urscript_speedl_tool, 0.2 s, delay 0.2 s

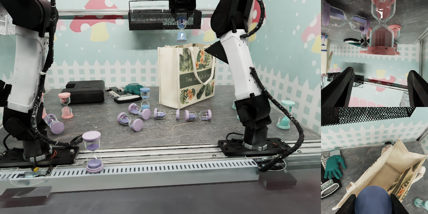R 88 -31 1005, 7 66 74, 100 -4 -6, 42. L -465 221 651, 17 65 74, -98 0 22, 64. Camera 346, 0 34 94, 100 0 0

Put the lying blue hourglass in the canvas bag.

speedl(in_tool([0.043, 0.077, 0.053, -0.15, 0.02, 0.52]), a=5) # right
rq_move(255) # right
speedl(in_tool([0.000, 0.000, 0.000, 0.00, 0.00, 0.00]), a=5) # left
rq_move(79) # left
